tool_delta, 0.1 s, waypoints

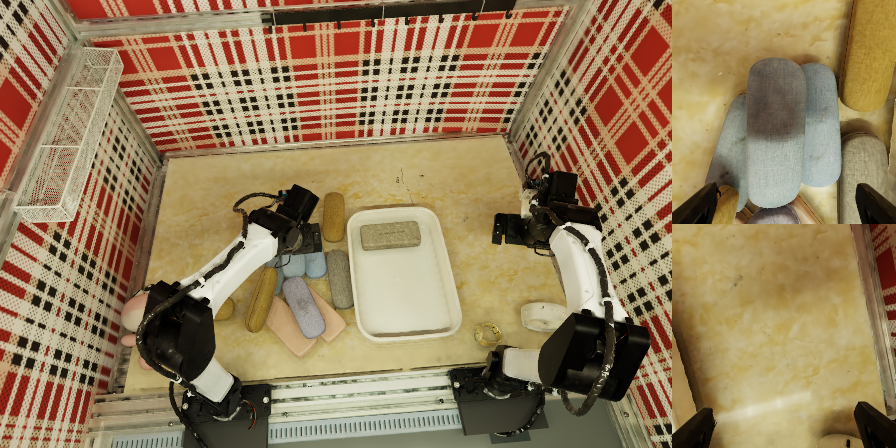R 406 809 441, 6 92 39, 99 0 -15, 92. L -122 842 443, -3 92 38, 99 -2 11, 91. Camera 977, -2 86 51, 100 2 0

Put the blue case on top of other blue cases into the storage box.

R500500500500500500500 L494495510503496498500
